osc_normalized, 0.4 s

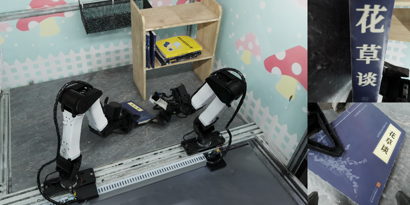R 221 -139 48, 48 71 -52, 83 -55 1, 92. L 230 -58 44, 39 -83 -40, 17 -36 91, 9. Camera -726 236 1018, 70 -28 -66, -36 -93 1

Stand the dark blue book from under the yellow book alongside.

[-0.029, -0.063, 0.136, -0.112, 0.085, 0.009, -1.00, -0.028, 0.016, 0.062, 0.004, 0.006, -0.009, 1.00]
